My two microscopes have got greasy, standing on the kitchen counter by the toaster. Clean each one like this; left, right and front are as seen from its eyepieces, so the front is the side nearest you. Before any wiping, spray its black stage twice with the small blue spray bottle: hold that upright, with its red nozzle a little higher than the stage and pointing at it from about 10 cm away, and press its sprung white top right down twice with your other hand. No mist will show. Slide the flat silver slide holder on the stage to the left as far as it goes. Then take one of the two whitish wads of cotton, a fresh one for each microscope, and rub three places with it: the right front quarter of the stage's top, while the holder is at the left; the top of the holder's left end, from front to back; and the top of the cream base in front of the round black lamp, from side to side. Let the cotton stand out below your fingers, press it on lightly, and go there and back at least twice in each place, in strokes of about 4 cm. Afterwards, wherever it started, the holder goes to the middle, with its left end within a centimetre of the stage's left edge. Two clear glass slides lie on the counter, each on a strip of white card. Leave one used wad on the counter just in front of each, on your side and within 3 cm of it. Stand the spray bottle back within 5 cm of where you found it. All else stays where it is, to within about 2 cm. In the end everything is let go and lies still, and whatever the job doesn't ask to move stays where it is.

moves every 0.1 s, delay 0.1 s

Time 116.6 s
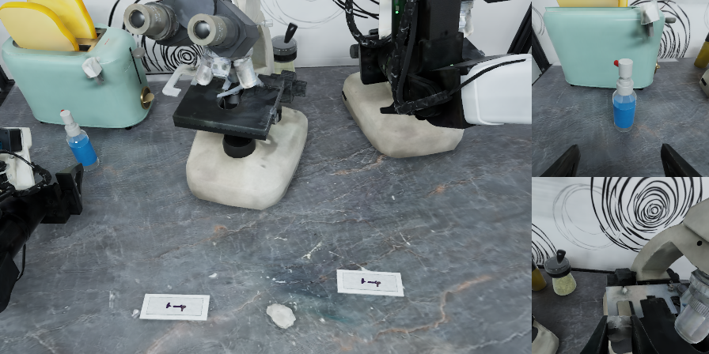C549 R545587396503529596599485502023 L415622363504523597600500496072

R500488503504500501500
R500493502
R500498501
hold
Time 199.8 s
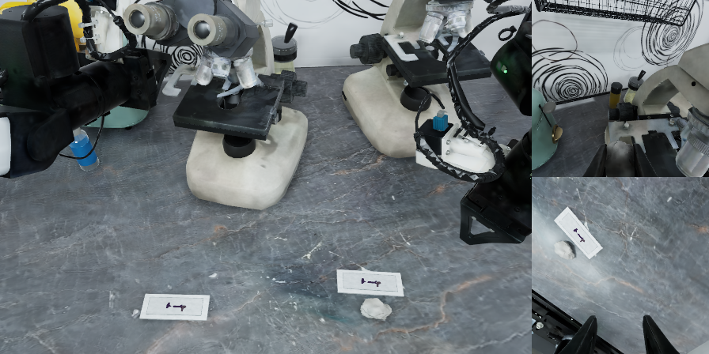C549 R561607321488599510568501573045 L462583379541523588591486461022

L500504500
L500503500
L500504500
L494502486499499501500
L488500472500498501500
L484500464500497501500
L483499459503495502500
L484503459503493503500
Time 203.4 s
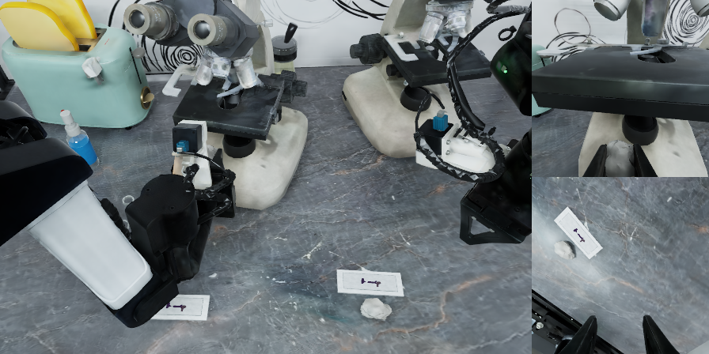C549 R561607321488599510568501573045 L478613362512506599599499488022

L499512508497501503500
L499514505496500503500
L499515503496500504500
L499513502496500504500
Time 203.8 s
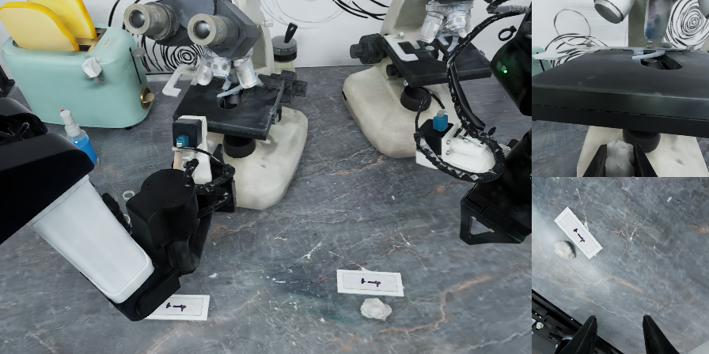C549 R561607321488599510568501573045 L478613364512505599599499488022

L499513502496500503500
L498513502496500503500
L498511502497500503500
L498508501
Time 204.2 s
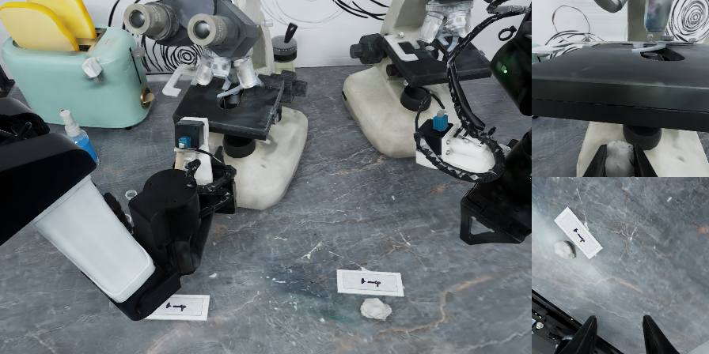C549 R561607321488599510568501573045 L478615364512507599599500488022

L500503501
hold
hold
hold
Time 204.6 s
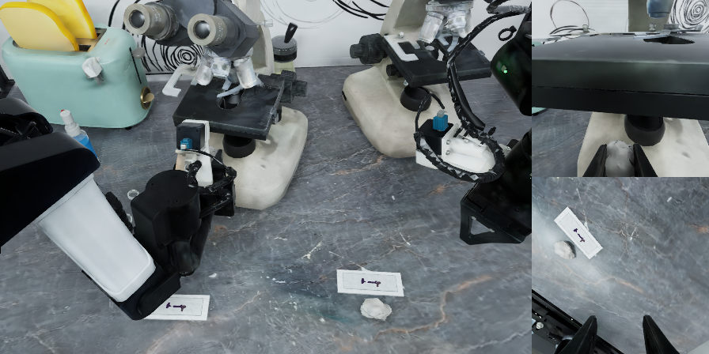C549 R561607321488599510568501573045 L477616364512509599599501488022

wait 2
L499512500
L499524501
L499521501
L499507501
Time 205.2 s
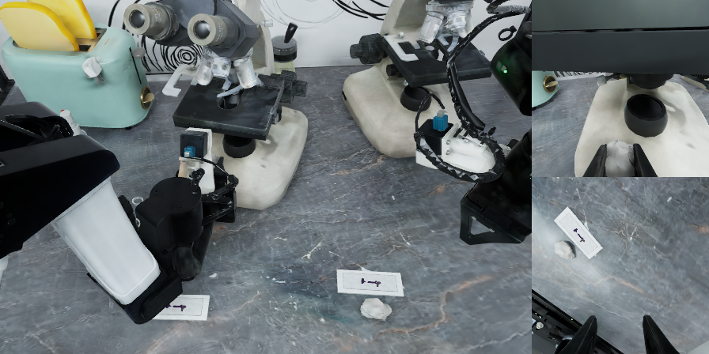C549 R561607321488599510568501573045 L477621364512509599599502488022

L511505498
L522505495
L532505492
L539507487498501501500
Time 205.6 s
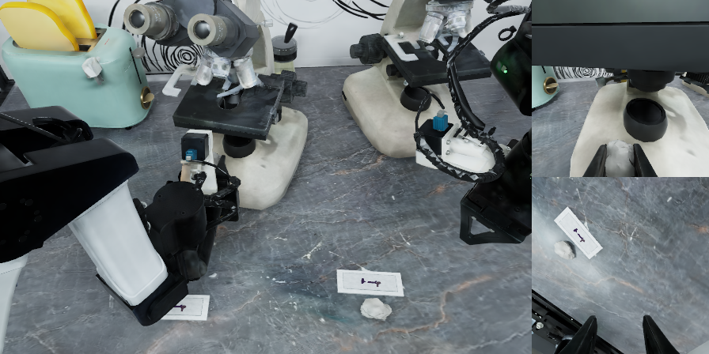C549 R561607321488599510568501573045 L479620365511506599599500489022

L529509488497502502500
L514509491497500502500
L490509498497499502500
L477508502497499502500
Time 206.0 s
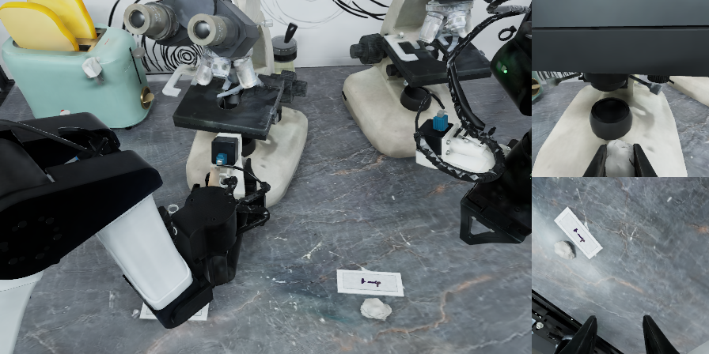C549 R561607321488599510568501573045 L488620363513506599599500487022

L468508504497500502500
L459508506497498502500
L463508505496496503500
L472509502496495503500
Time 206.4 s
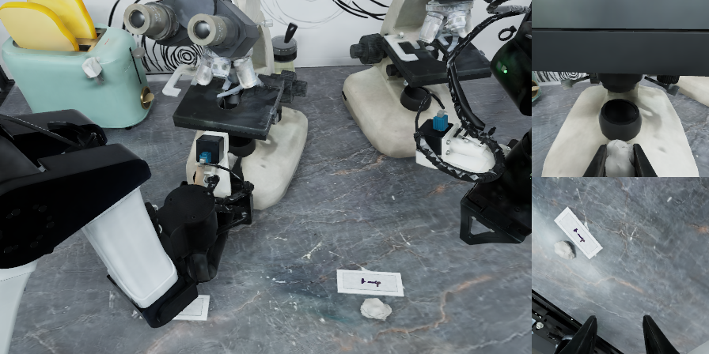C549 R561607321488599510568501573045 L483620364518505598598499482022

L494509496496496503500
L509508491496496503500
L520508489496496503500
L529508487496497503500
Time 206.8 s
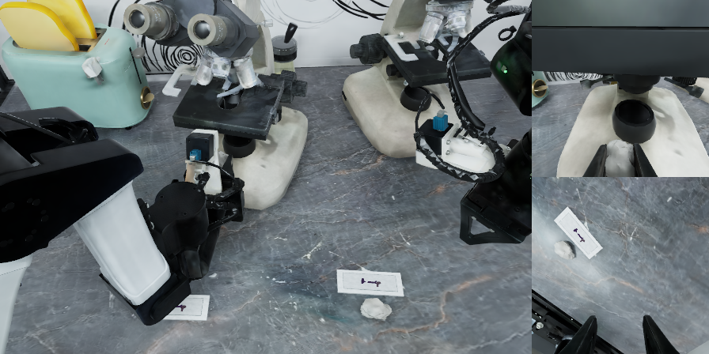C549 R561607321488599510568501573045 L482620365513505599599499487022

L524509488496499503500
L513510491497499502500
L488509499497497502500
L475508503497498501500
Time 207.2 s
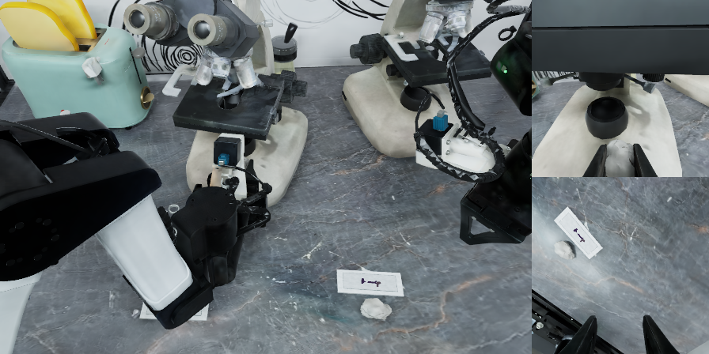C549 R561607321488599510568501573045 L489620363515506599599501485022

L465507505498498501500
L455507508497497502500
L460508506497495502500
L471509503496495503500
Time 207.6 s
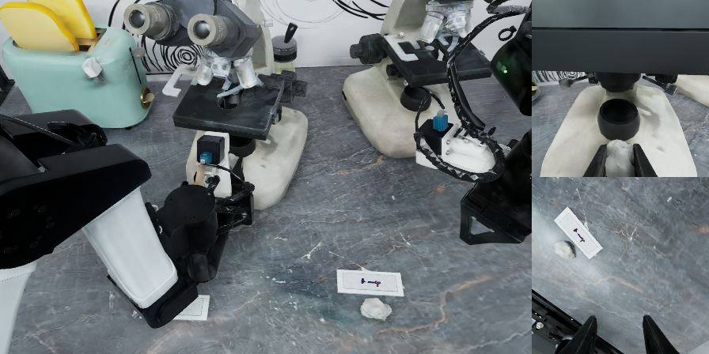C549 R561607321488599510568501573045 L482620365518505598598499482022

L494509496496495503500
L511509491496496503500
L522508488496496503500
L530508487496497503500
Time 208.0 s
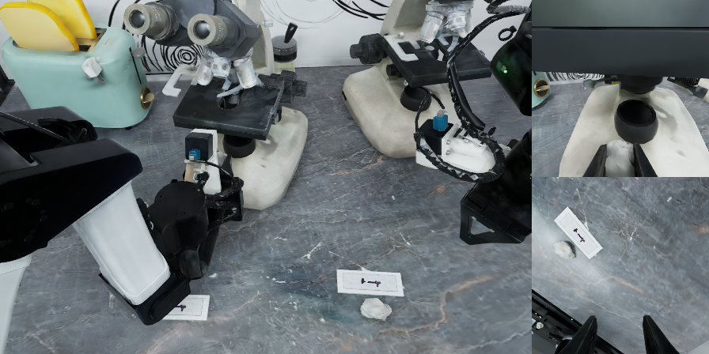C549 R561607321488599510568501573045 L481620365514505599599499486022

L525509488496499503500
L512510492497499502500
L488509499497498502500
L475508503498498501500
